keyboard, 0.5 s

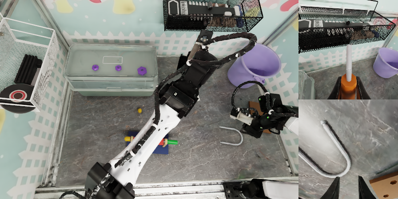R 518 694 159, 1 100 1, 62 -1 78, 28. L 196 390 353, 36 21 91, 93 -11 -34, 18. Camera 750, 6 91 40, 100 -7 0

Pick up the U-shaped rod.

R> a1 f1 s1 x1 L> d4 w23 i5 q4 j1 x18
